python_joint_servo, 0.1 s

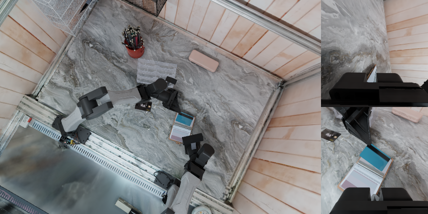R joints -6 63 21 -11 -31 -37, 238 -266 22, 56 46 -69, 65 -76 2, 0. L joints -39 135 83 22 38 -57, 344 -148 40, 14 -91 -39, -18 -41 89, 0. Camera 188 -124 1182, 12 6 -99, 47 -88 0
right.servo_j([-0.112, 1.108, 0.362, -0.190, -0.542, -0.638])
right.gripper.move(0.000)
left.servo_j([-0.683, 2.350, 1.446, 0.385, 0.669, -0.992])
left.gripper.move(0.000)

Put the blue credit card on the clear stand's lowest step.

right.servo_j([-0.108, 1.111, 0.366, -0.224, -0.531, -0.628])
left.servo_j([-0.659, 2.384, 1.473, 0.457, 0.765, -0.911])
